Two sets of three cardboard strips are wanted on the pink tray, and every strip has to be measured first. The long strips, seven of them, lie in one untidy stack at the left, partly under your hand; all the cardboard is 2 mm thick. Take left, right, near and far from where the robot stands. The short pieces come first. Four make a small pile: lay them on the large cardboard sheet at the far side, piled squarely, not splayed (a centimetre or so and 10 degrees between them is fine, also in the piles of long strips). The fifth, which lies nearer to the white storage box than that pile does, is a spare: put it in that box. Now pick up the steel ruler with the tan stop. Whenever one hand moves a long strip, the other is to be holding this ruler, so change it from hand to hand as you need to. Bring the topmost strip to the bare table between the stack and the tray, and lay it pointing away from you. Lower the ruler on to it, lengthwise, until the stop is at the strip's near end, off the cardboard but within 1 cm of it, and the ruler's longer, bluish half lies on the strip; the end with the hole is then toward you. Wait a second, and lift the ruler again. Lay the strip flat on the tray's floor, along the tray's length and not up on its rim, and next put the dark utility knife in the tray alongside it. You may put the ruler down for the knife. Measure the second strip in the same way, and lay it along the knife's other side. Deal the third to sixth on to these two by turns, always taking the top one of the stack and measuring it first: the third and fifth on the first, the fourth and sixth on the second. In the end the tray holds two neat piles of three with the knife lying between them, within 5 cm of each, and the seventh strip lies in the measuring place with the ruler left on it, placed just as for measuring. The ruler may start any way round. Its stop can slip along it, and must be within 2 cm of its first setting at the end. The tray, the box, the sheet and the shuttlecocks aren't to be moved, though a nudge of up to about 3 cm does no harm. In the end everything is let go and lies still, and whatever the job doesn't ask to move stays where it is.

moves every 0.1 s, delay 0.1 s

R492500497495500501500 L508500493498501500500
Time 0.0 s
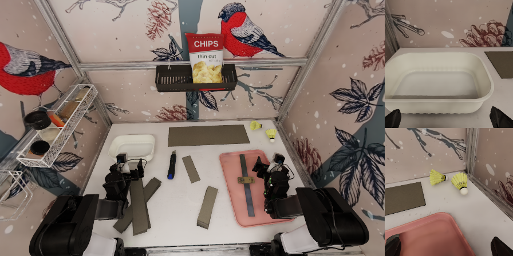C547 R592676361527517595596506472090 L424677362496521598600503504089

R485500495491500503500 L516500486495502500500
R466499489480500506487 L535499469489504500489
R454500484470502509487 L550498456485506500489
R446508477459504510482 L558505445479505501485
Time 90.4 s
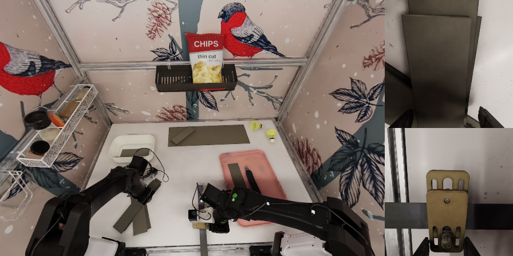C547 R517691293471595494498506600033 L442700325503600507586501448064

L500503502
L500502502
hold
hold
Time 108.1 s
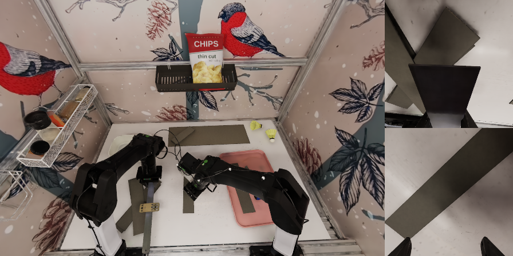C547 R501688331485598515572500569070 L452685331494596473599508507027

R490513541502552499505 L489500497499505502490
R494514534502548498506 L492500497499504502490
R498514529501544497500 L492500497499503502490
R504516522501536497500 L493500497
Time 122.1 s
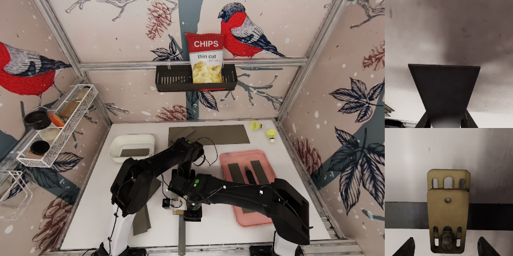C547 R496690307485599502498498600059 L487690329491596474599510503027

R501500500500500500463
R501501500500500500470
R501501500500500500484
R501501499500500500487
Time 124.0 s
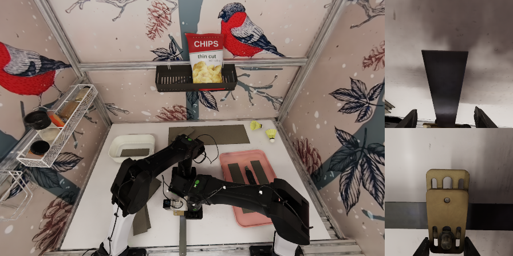C547 R497691306485599502498498600032 L489685331493597475600508502058

R505497497499500502490 L447496497507494501500
R515498491498500504490 L426502495513491500505
R525499484496500506490 L422502503520490498500
R532499479495500508490 L425505510524491497505
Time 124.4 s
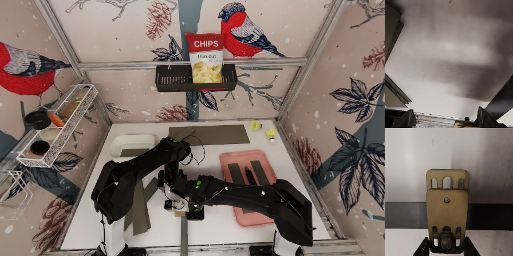C547 R500691304485599501498499600032 L472686326493597475599510511063

R531499479494500511490 L427510513525492497500
R528499481495500511490 L430512513524493499505
R525500482495499511490 L433512512523494499500
R516500486496499510490 L447512514521497500500
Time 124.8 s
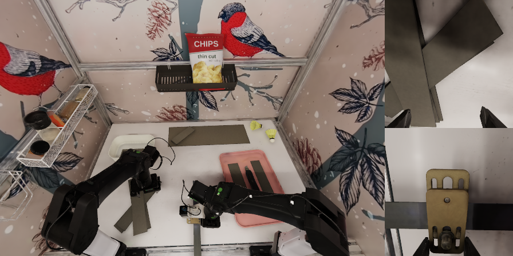C547 R512691297479598496500504600032 L447688324499600492596504526069

R510500490496499508490 L457514514518498501500
R502500495497499506490 L475520514513501502500
R498501497498498504490 L486525513509502502500
R498501498499498503490 L493522512508503502500
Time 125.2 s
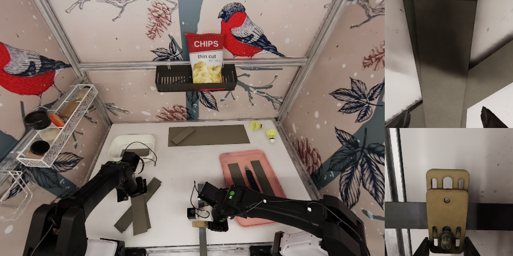C547 R517691294474596493500507600032 L434694324500600503595499531070

R499501498499498503490 L495519511506502502500
R499501499 L495515510505501502500
R499501499 L495512509504500502500
L495511507504500502500
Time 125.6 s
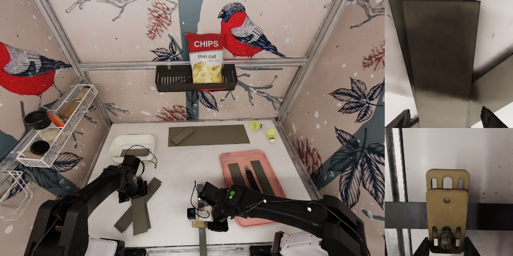C547 R516691294473596492499508600032 L434699326500600506596498529070

L495511505503500502500
L495509503503499502500
L495507503502499502500
L495505503502499502500
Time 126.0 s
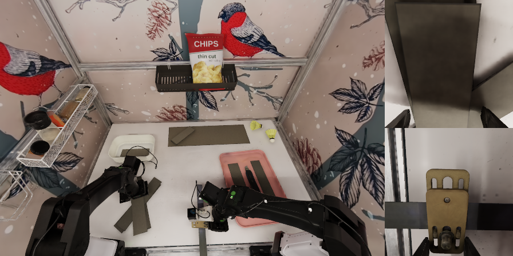C547 R516691294471595492498508600032 L434700326500600507596498529070

L495504503502499502500
L495504503502499502500
L495504503502499502500
L495504502
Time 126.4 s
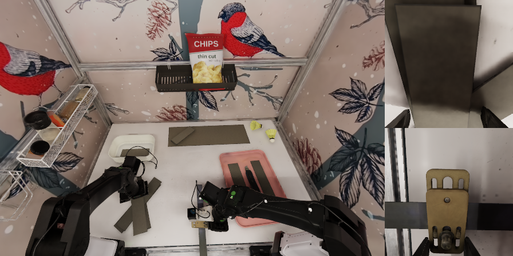C547 R516691294471595492498508600032 L434701326500600508596498529070

L496503501
L498502501
L498501501
L498501501
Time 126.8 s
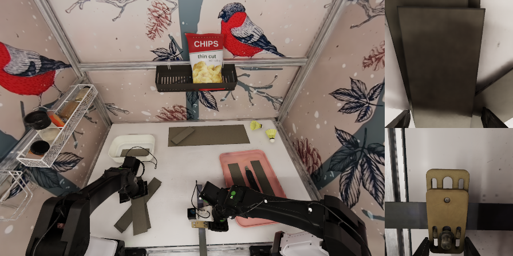C547 R516691294471595492498508600032 L434701327499600508596498529070

L498501500
L498501500
L498501501
L498500500
L498500501501500501473
L498500500501500501473
L497501499500500501486
L497501498499500501489
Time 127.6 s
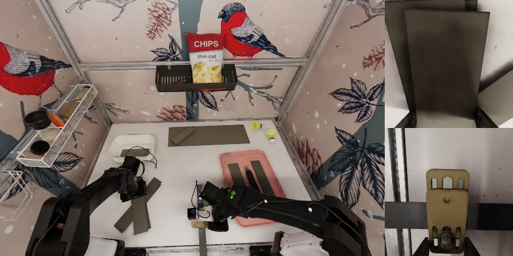C547 R516691294471595492498508600032 L434701327500600510596497529056

L497501498499500501489
L497501498499500501489
L497491498
L497482498
L512467503499502502490
L528452509500504501490
L555458519502507499490
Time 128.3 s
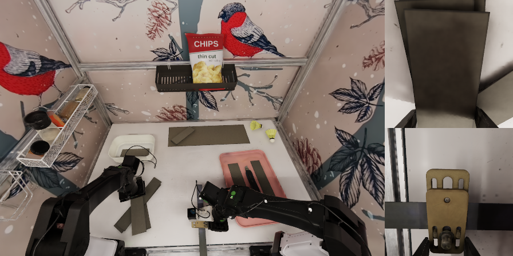C547 R516691294471595492498508600032 L434698327497600508596501528056

L572473521501508498490
L579492518497507499490
L580499518495506499490
L578495521498505499490
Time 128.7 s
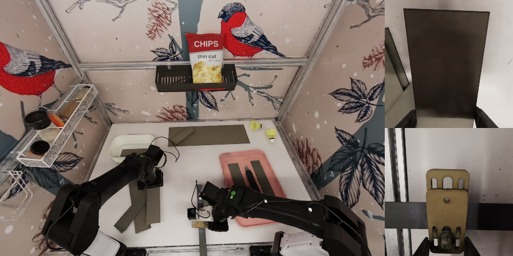C547 R516691294471595492498508600032 L456692336497599510599501514056

L576491523500504498490
L566491519500504498490
L557493514499503498490
L544495508497503499490
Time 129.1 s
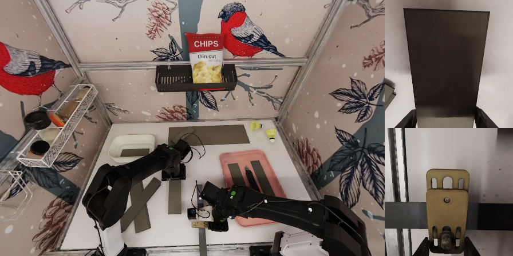C547 R516691294471595492498508600032 L480692345499599512600500506056

L537496504497503500490
L530500501497502500490
L525504499
L516510497
